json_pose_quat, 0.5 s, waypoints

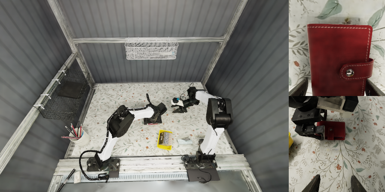R 355 -187 104, 2 76 -65, 100 3 6, 45. L 300 -21 16, 25 0 -97, 6 -100 2, 88. Camera -148 42 876, 64 -1 -77, -2 -100 -1
{"right": {"position": [0.355, -0.187, 0.104], "rotation": [0.279, -0.623, -0.662, -0.310], "gripper": 0.045}, "left": {"position": [0.300, -0.021, 0.016], "rotation": [0.006, 0.992, 0.029, 0.124], "gripper": 0.088}}

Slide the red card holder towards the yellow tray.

{"right": {"position": [0.338, -0.184, 0.103], "rotation": [0.310, -0.624, -0.660, -0.280], "gripper": 0.044}, "left": {"position": [0.294, -0.014, 0.017], "rotation": [-0.008, 0.992, 0.032, 0.122]}}
